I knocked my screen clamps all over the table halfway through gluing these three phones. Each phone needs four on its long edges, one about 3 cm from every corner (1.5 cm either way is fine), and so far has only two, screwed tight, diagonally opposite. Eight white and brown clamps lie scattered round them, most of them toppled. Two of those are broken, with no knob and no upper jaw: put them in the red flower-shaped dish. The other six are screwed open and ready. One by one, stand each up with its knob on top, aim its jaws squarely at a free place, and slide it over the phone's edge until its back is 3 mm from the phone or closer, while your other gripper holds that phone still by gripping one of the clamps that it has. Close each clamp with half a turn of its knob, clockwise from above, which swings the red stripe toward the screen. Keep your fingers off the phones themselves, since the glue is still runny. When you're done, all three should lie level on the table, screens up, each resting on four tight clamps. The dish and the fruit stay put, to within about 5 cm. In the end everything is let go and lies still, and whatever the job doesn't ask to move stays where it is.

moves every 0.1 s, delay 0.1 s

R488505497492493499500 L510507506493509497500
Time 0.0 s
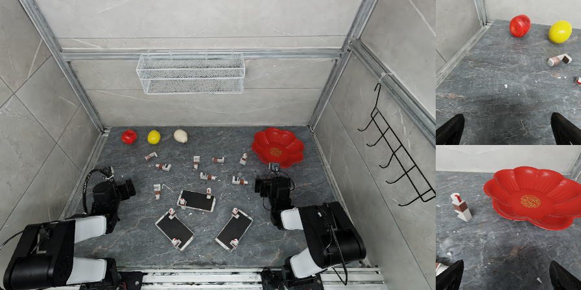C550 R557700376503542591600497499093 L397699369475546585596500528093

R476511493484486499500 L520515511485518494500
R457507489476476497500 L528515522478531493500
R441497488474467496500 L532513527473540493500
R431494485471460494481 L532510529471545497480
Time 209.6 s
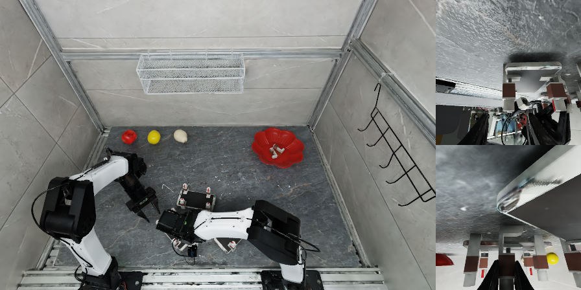C550 R481706334500579562400500500017 L442698330542579455572501569040

hold
hold
hold
hold
R499499499
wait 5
R499499500500500501528
R500498501500500500528
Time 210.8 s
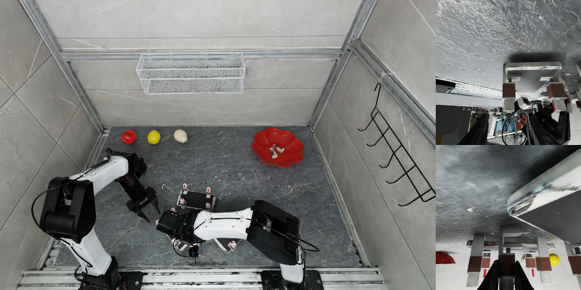C550 R481706334501579562400501500021 L442698330542579455572501569040

R505484497497500498523 L505509500502501500500
R511470494494500495500 L510517500504502499500
R513467489483510497500 L514524496504502499500
R514467485473520500500 L517526494504502499500
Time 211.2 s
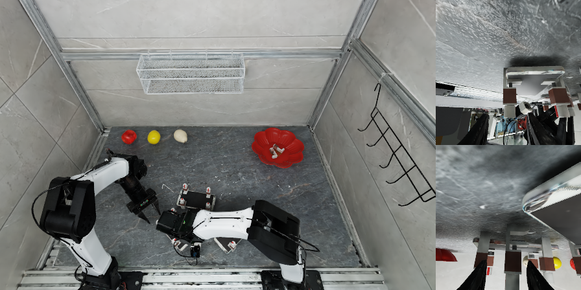C550 R483703333505581558400507500044 L443702328542579455573500568040

R509473485466534508500 L514519494502501499500
R510486486462544512500 L511512496501499499500
R506505488460549514500 L508505500500498499500
R501515489461551516500 L507501499
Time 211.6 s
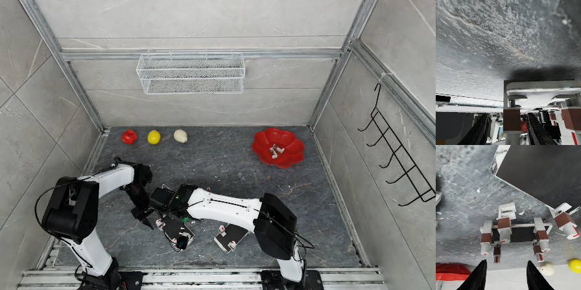C550 R481693333507595531406496534044 L445707326541580455574500567040

R496519493466548516500 L506499499
R493519498472545515500 L506499499
R495519500483534510500 L506499498
R497520503492524506500 L506499499
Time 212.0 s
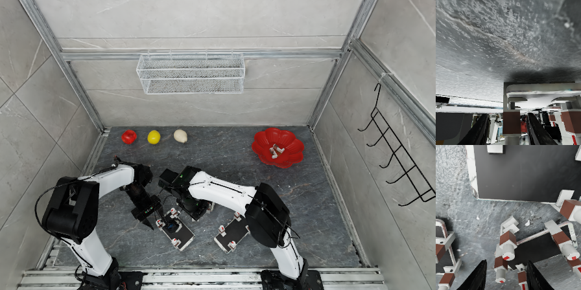C550 R482699334503600504430499571044 L445707326541580455574500568040

R498514501496514503500 L506499499
R498511499496509502500 L506499499
R497506499496506502500 L504499500
R497506499497504502500 L502499500
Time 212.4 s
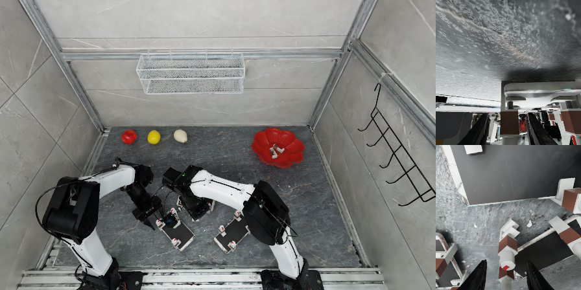C550 R482701335502600504437498577044 L447707325542579455573500568040

R498506499496504502500
R498506499496503502500
R499505499497503501500
R500504499498502501500
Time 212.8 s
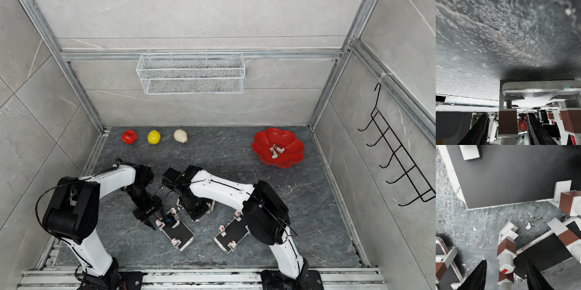C550 R481702334501600502438499578044 L447707325542579455573500568040

R501502500
hold
hold
hold
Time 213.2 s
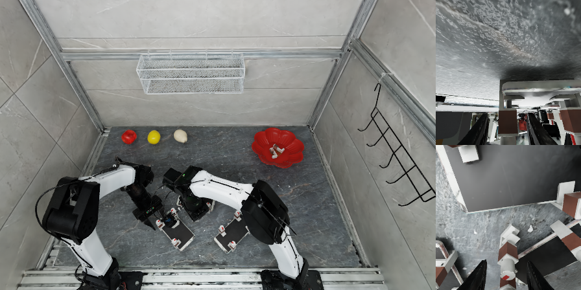C550 R481703334500600501439500579044 L447707325542579455573500568040

hold
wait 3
R500499500500499500460 L500500500499500501460
R500498500500499500460 L500500500499500500460
R500498500500500500477 L500500500499500500482
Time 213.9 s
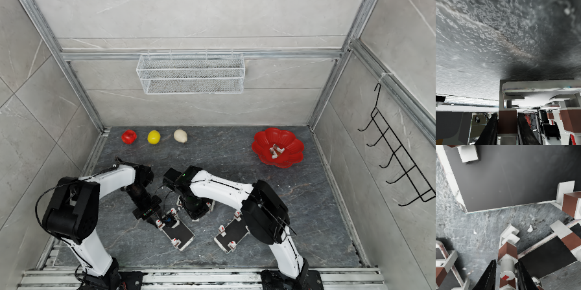C550 R481703334500600501439500579014 L447707325542579455573500568017

R500498500500500500487 L500500500499500500484
R500498500500500500487 L500500500500500500484
R500498500500499500487 L500500500500500500484
R501491500 L499494498499500499490
R501485500501500500490 L499487495499500498490
R504470497503496499490 L499486498
R507457494504492497490 L500485501501500497490
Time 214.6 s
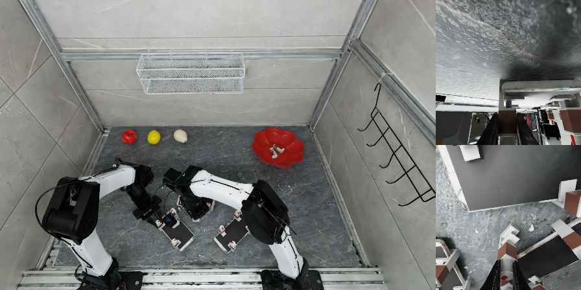C550 R482701334501600500439501579014 L447706325542579455573500568017

R506456489509472494490 L501493502
R503458483512453491490 L500500500500500498490
R497477478513439491490
R491493479512433492490
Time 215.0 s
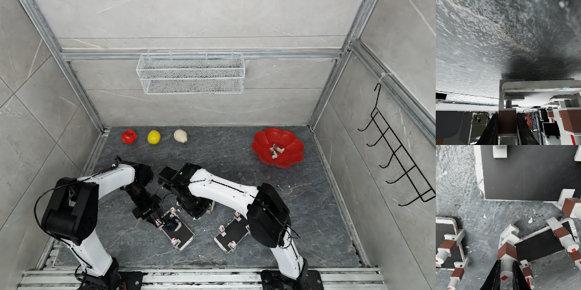C550 R481692329505600508416500555014 L447706326542579455573499568017

R493513489508450495490
R496525498504468497490
R497523503502483498490
R497517504502491498490
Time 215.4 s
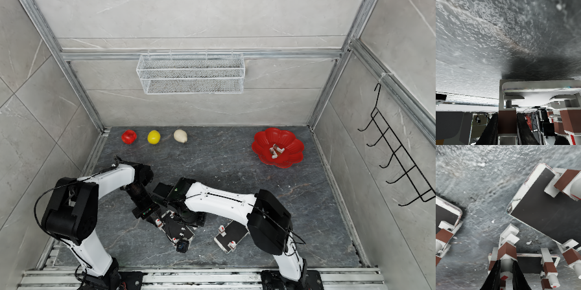C550 R481698325507599512402505518014 L446706326542579455574499568017

R498510503502495498490
R502510502501497497490 L502500499
R504509501501498496490 L502499499
R504509501501498496490 L502499499
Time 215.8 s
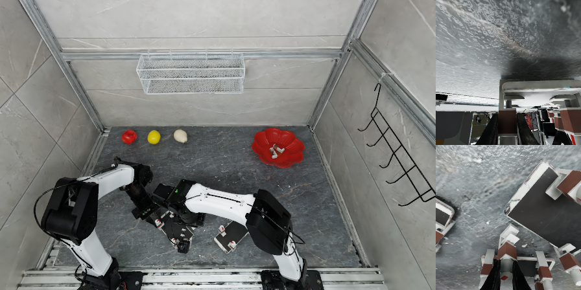C550 R480699325505599512401504515014 L446706325542579455574499568017

R503508501501498497490 L502499499
R503508501501498497490
R503507501501499497490
R502506502501499497490
